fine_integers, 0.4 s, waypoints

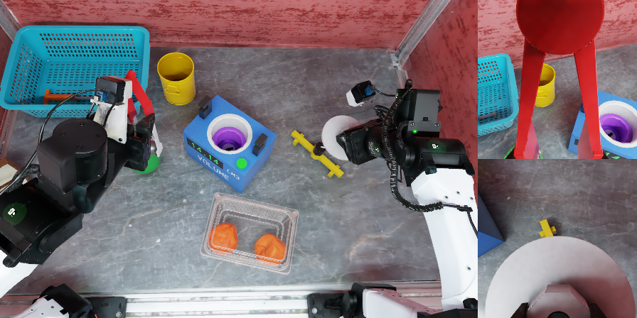R 345 -278 204, 55 22 -81, 37 -93 -1, 36. L 313 139 331, 88 -27 -40, -29 -96 1, 40. Camera 13 2 851, 39 -6 -92, -2 -100 6
34493,-27843,20408,-28259,-5385,-9194,3598,31291,13865,33053,24732,-3601,16172,3951

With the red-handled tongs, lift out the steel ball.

34527,-27850,20559,-28231,-5385,-9426,2604,29921,20763,29672,26393,-1310,16512,3519
